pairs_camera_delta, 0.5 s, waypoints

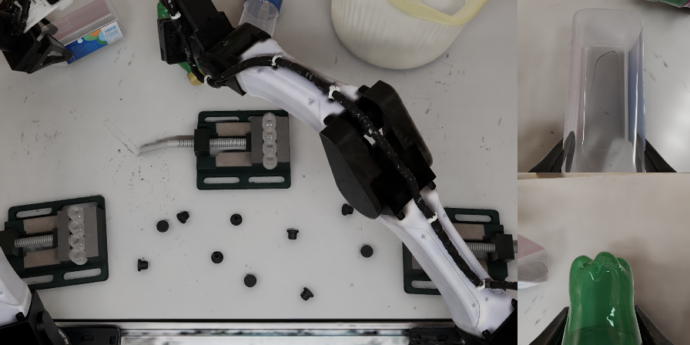R -129 -236 974, -39 -37 84, 92 -21 34, 56. L -333 -214 970, 51 -2 86, 53 80 -29, 52. Camera 878, -1 -33 -94

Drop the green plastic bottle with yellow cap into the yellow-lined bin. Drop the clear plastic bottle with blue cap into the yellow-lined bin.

R: position x=+20 y=-1 z=-83 rotation rx=+1.3 ry=-0.9 rz=+0.4 grip=-40 | L: position x=+28 y=-6 z=-56 rotation rx=-2.1 ry=+5.0 rz=+0.0 grip=-40
